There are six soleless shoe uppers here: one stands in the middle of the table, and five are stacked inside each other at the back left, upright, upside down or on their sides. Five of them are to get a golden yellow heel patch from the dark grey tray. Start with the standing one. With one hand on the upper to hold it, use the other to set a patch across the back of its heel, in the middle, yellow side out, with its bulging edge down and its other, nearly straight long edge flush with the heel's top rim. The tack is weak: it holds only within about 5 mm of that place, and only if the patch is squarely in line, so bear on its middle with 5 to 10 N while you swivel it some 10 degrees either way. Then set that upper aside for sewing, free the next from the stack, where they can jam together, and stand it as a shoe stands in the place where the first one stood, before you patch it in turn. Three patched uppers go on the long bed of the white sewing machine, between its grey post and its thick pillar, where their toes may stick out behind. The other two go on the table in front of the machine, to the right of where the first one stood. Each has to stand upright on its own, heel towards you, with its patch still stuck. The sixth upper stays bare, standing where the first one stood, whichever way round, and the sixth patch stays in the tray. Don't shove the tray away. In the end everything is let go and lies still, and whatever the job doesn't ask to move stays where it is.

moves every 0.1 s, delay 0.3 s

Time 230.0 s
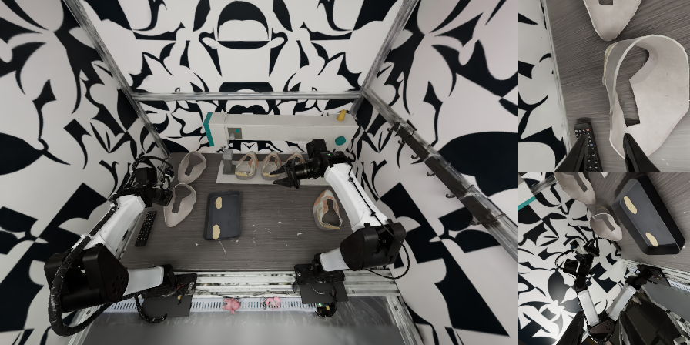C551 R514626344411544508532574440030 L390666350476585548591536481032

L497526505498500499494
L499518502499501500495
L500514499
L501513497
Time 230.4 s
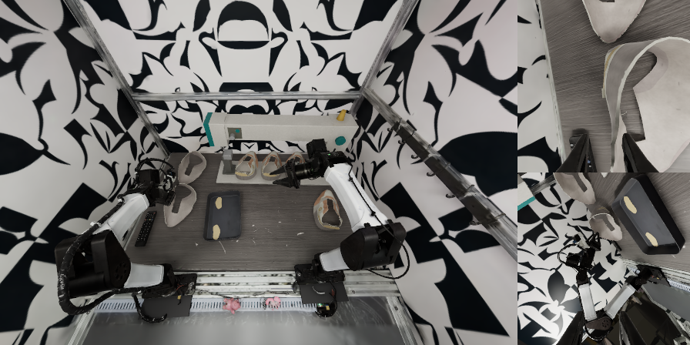C551 R514626344411544508532574440030 L388673354477585547592535482029

L501512497
L501511497498500499493
L501510497498500499493
L501509496498500499488
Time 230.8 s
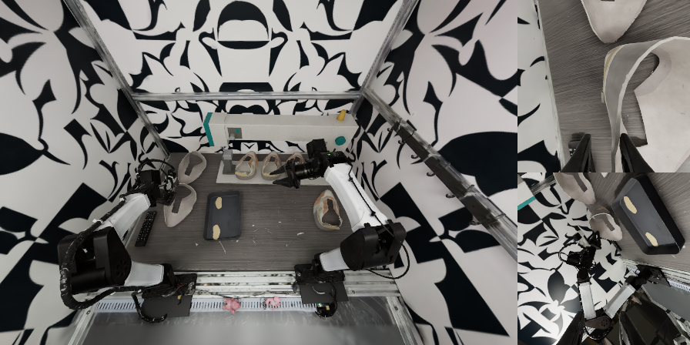C551 R514626344411544508532574440030 L388675355477585548591536481026

L500508496498500499491
L500507497498500499485
L500505499499500500489
L500505498498500500494
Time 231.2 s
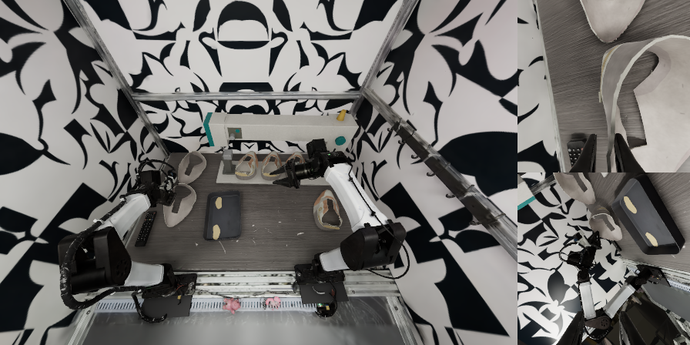C551 R514626344411544508532574440030 L388676354477585548592535481013

L500505498498500500495
L501504496497500500495
L501502494496500500495
L502494491495500499495
L502486487494500499495
L500471485497499500495
L499457486501499502495
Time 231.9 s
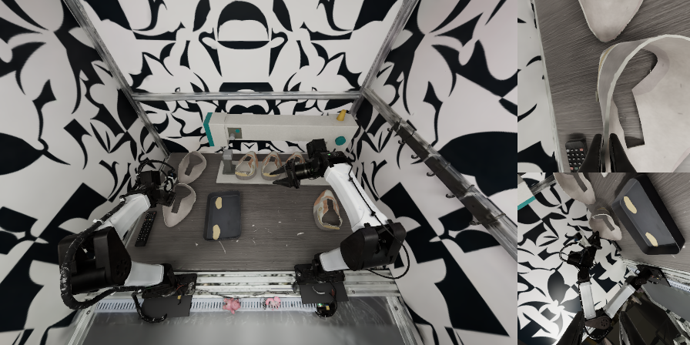C551 R514626344411544508532574440030 L388676354478585548592534481006

L498458491503499502495
L497464497505499502495
L497476500504499502495
L498484499503499502495
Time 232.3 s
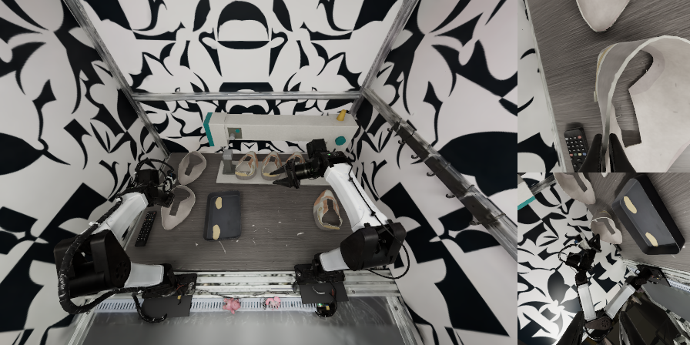C551 R514626344411544508532574440030 L389672350480588543592532478006

L498484500503499502495
L498483502504499502495
L498484503504499502495
L498486504504500501495
